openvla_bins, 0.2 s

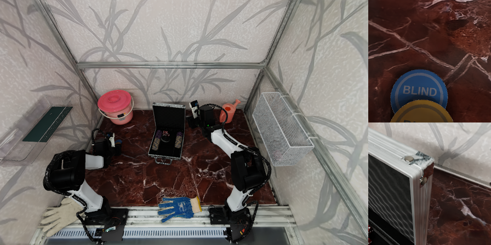R 43 -37 908, -43 -32 84, 88 -36 32, 57. L -440 154 988, -8 -20 98, 100 -7 6, 46. Camera 886, 0 -64 -77

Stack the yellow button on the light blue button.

128 128 128 128 128 128 153 127 123 133 130 127 128 113
